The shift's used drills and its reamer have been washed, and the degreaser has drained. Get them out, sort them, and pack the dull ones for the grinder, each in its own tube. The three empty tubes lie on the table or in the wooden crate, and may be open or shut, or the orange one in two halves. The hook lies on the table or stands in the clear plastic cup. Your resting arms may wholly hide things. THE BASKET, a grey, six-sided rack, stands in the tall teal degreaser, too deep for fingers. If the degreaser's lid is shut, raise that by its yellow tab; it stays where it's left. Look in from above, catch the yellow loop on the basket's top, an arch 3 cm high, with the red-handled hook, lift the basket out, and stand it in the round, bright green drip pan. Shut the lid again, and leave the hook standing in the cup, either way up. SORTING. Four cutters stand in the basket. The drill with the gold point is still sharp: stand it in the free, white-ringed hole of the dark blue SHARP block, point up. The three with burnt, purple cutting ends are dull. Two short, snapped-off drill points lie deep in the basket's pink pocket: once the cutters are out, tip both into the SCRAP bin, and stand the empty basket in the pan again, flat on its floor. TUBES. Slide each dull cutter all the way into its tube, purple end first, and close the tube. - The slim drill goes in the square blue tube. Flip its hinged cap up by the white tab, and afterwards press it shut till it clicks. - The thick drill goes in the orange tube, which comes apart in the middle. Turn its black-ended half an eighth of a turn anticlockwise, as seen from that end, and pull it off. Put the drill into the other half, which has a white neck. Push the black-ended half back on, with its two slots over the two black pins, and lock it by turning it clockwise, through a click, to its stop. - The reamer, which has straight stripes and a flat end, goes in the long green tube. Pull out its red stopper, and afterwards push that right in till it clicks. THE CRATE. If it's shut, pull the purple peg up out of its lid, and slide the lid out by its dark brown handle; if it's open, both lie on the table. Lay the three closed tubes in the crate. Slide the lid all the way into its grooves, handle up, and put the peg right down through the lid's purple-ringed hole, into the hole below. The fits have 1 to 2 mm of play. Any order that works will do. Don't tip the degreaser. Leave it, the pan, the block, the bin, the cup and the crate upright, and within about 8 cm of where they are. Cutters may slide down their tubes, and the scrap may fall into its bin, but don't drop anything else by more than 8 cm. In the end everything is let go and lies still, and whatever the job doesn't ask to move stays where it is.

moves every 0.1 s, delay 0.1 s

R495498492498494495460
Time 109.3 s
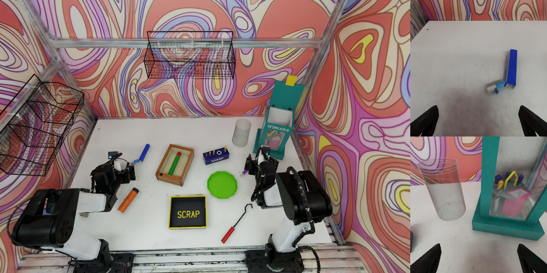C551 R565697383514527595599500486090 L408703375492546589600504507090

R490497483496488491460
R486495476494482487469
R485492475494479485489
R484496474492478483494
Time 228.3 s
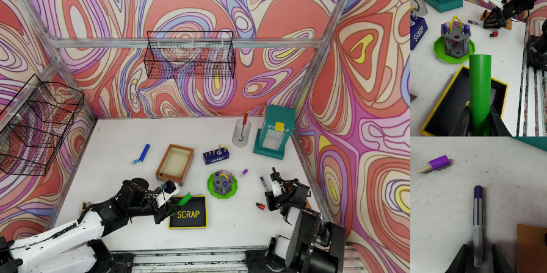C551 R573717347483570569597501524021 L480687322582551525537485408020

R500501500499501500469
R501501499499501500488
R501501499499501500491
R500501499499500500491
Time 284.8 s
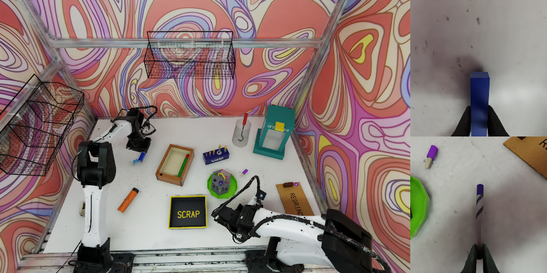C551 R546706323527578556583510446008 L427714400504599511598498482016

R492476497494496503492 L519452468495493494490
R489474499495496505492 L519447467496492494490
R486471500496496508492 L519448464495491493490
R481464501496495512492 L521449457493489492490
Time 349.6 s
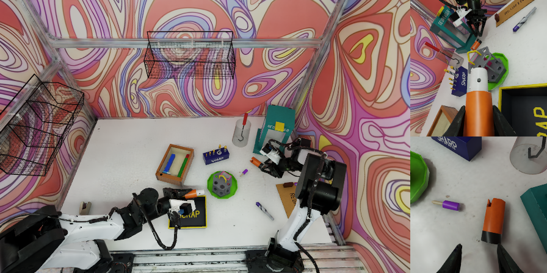C551 R570703371443573537557503582042 L490687333580530551518570431028

R495452450503501501500
R495460456503501501500
R495466461503500501500
R494475460503502501492
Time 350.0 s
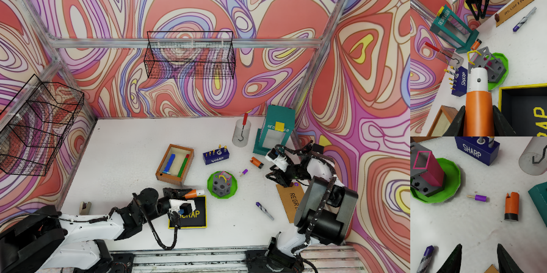C551 R569691354444574538559503581041 L490687333580530551518570431028

R495480459503503500492
R496486466503503500495
R497495469503504499500
R499504470503506499500
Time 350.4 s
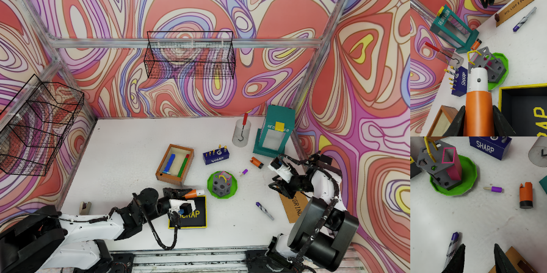C551 R569690343446574539562504578035 L490687333580530551518570431028

R499508472503507498500
R501512476504507497500
R502516480505508496500
R504521481505508496500
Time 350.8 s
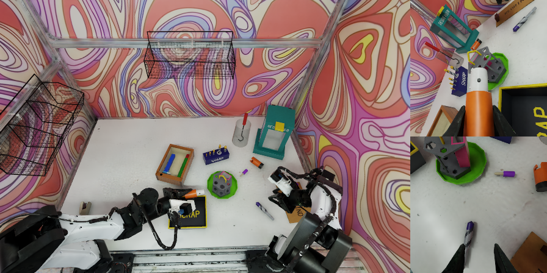C551 R567697331449576540568508573035 L490687333580530551518570431028

R506513490506506495500
R508509495507505494500
R508507498507505494500
R507508497507505495500
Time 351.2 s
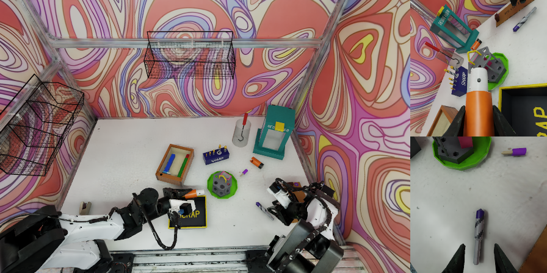C551 R567704325453578542573508567035 L490687333580530551518570431028

R507506498507504495500
R507503501507503495500
R507501503507502495500
R507500504507502495500
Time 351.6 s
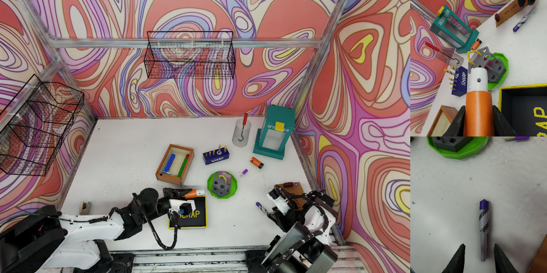C551 R567708321456579543576508564035 L490687333580530551518570431028

R507500504507502496500
R507500503507502496500
R507500503507502496500
R506498505507502496500
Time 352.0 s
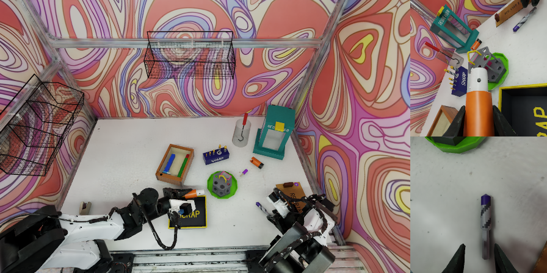C551 R568710319457579544577508563035 L490687333580530551518570431028

R506496507507501495500
R506494509507501496500
R506493509506501496500
R506494508506501497500
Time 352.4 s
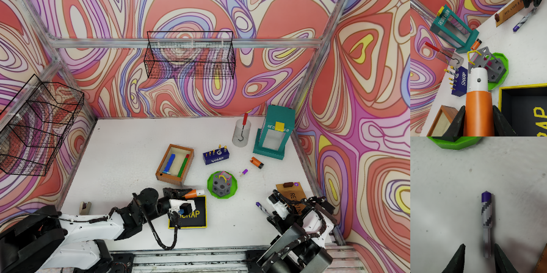C551 R568711319458579544578506563035 L490687333580530551518570431028

R506494508506501497500
R505494508506500498500
R503495507505500499500
R502495505504500500500
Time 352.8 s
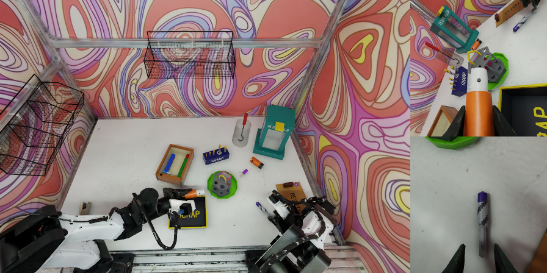C551 R569710320460579547578502562035 L490687333580530551518570431028

R501496504
R500497503
R500497502
R500498501
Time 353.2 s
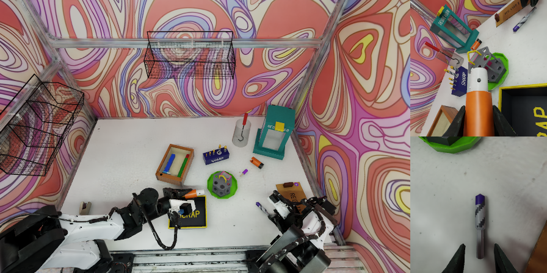C551 R569710321460578549578501562035 L490687333580530551518570431028

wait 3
R501506500
R501511500
R501515500499501500500
R499516499
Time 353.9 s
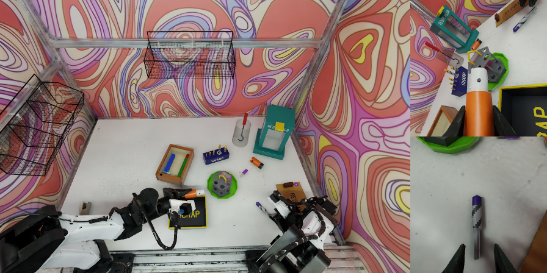C551 R570711322461577550578499563035 L490687333580530551518570431028

R498515498
R499514499
R498515498
R498515497
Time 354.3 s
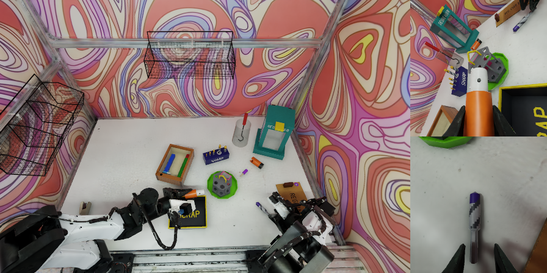C551 R570713322462577550578498563035 L490687333580530551518570431028

R497515497
R498512498
R497509498
R497506497
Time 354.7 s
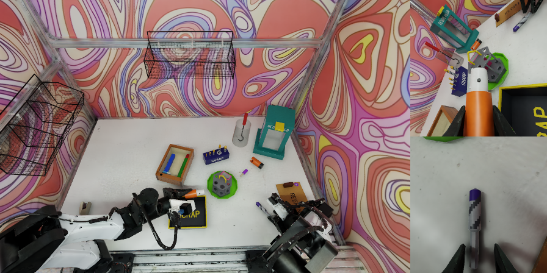C551 R570716322461578550578499563035 L490687333580530551518570431028

R497505497
R496505496
R495505496
R496505496
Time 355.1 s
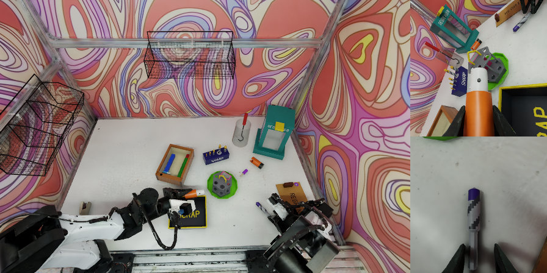C551 R570717322461578550578499562035 L490687333580530551518570431028

R498503497499501501465
R500502499499500500465
R500501500499500500487
R500501500499500500492
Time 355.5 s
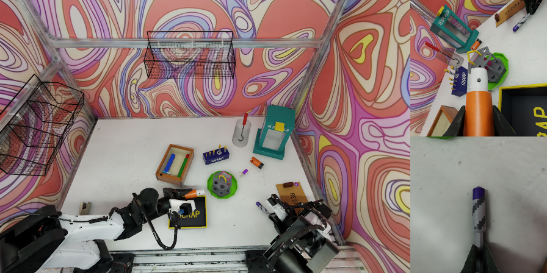C551 R569717321461578549579501562009 L490687333580530551518570431028

R501501500500500500492
R501501500500500499492
hold
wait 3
R498483500498498499492
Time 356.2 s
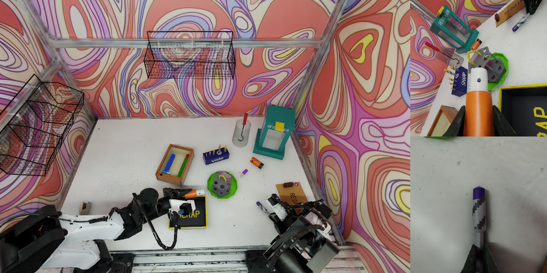C551 R570717321461577550579501561009 L490687333580530551518570431028

R497465501496496499492
R490458506492491498492
R484460509487487498492
R472469506482485498492
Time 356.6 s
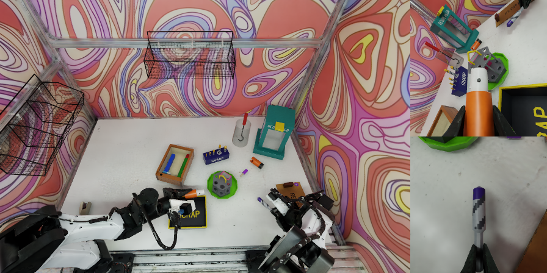C551 R568706326461581544571496570009 L490687333580530551518570431028

R471471504480487496492
R468469504482488492492
R467466505484489489492
R463462503488490486492
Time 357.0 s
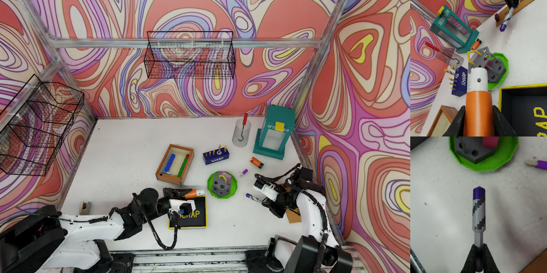C551 R556697329459589522553503585009 L490687333580530551518570431028

R461460501490491485492
R459459495493492484492
R459458491496493484492
R460458485500495485492
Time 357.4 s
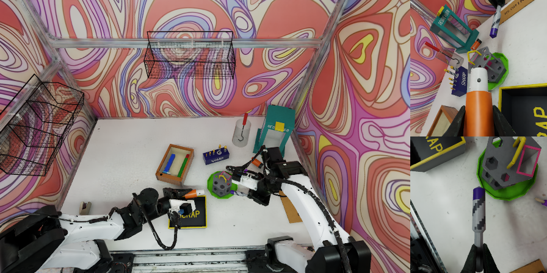C551 R537682329471595510533500594009 L490687333580530551518570431028

R461458483503496486492
R464460480505497489492
R466462479507497491492
R478477488506501493492
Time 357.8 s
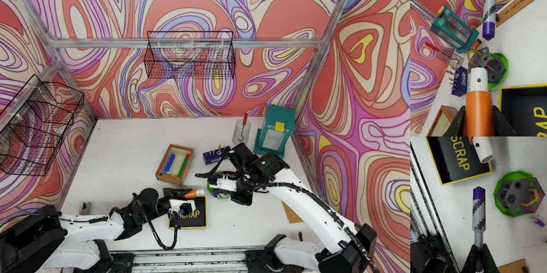C551 R521671321478597512520493598009 L490687333580530551518570431028

R489489498504504495492
R497499506502507497492
R496499508502505498492
R493497507503503500492
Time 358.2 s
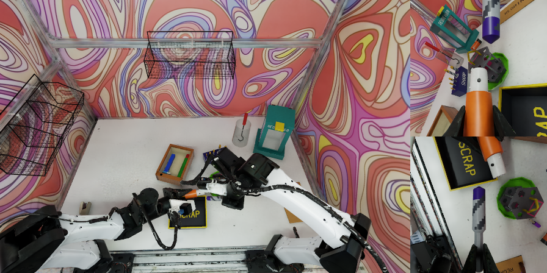C551 R520671320483598512523492597009 L490687333580530551518570431028

R491497507503502501492
R489496507504501501492
R491495507504501502492
R493494507504501502492
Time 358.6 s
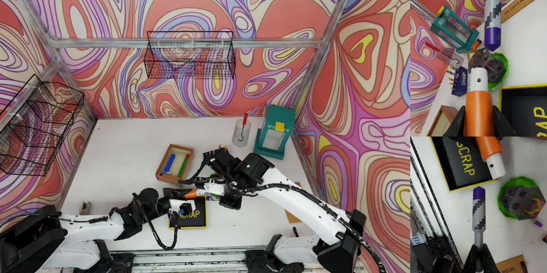C551 R518672321484598512523492597009 L490687333580530551518570431028

R495493507504501502492
R496493506504500502492
R496493506504500502492
R496493506503500502492
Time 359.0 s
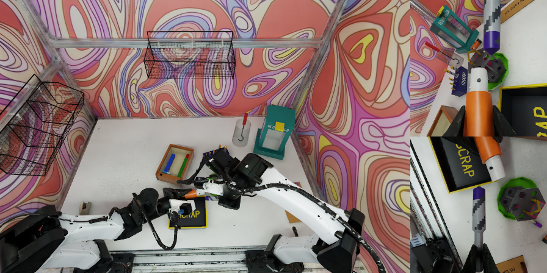C551 R518672321484598513524491597009 L490687333580530551518570431028

R496493505503500502492
R496494504
R498497502
hold
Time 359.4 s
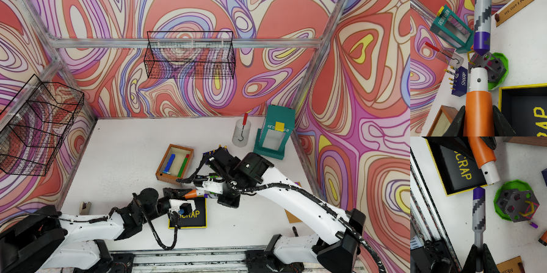C551 R517670322482597515524489596009 L490687333580530551518570431028

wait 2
R509495497
R519490494
R517488492496503502492 L497498500499507496490
R513488491493505505492 L495495499499514492490
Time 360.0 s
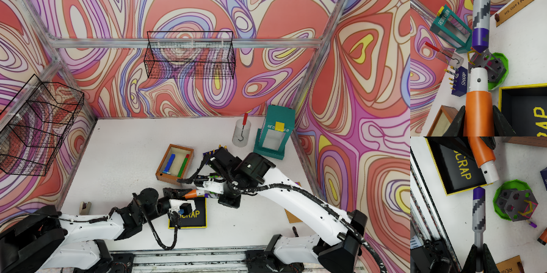C551 R519669322482597516525489596009 L490687333581530550517570430028

R501491492489507507492 L493493498499520489490
R494496491486509508492 L495492492499525487490
R494498491488507507492 L498490485500529485490
R496501492490505504492 L499487482501531484490
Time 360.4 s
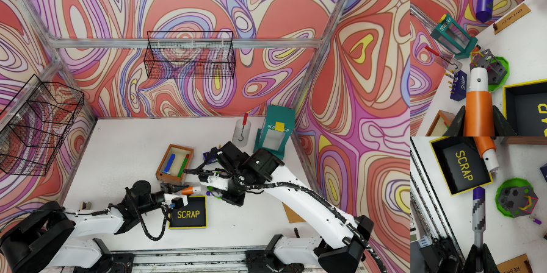C551 R518666321476597510532498595009 L486686337591521535514565425027

R500501493493503502492 L498485481501531484490
R501501495495502501492 L497482481501531483490
R498503497496501501492 L499482483501524487490
R494504499496501501492 L501482486502517490490
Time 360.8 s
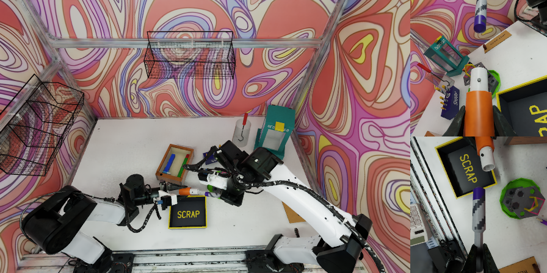C551 R518666320475596508534501594009 L484686335598511515505561421028

R492505500497501501492 L502483488503511494490
R491505501 L501490492502507496490
R490504502 L500495495500504498490
R489504502 L500497497
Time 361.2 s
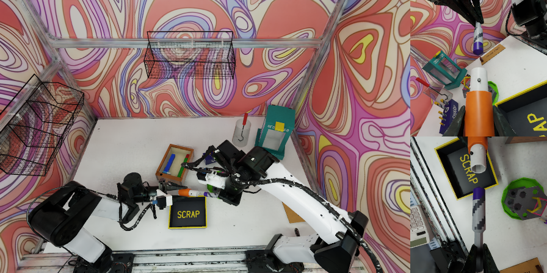C551 R517667321475597507535503593009 L485682332600505507502564423028

R488505502
R491504501
R494502501
R496501500
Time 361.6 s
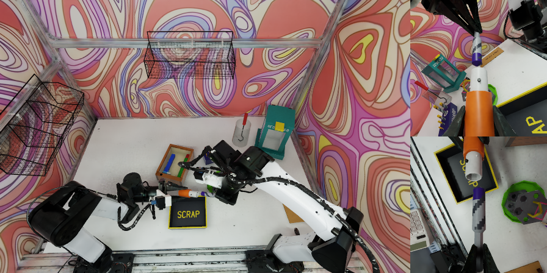C551 R514668322475597506536503593009 L485682331600505505501563423028

R497500499
R497501499
R497501499
R497501499
R498501499
hold
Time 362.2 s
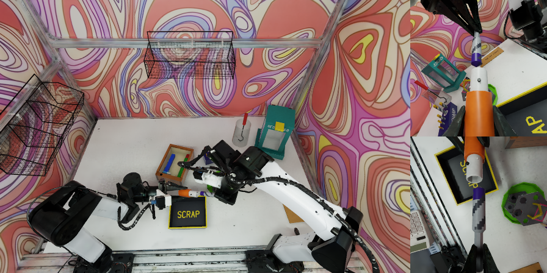C551 R514668322474596506535503594009 L485682332600505506501563423028

hold
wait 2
R498501499
R495502498
R493503497
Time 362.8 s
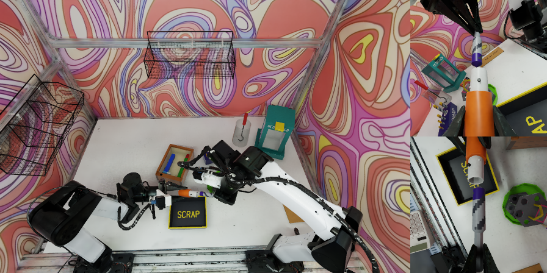C551 R513669321474596506535504594009 L485682332600505506501563423028

R496502499
R499502501
R501501502
R501501501
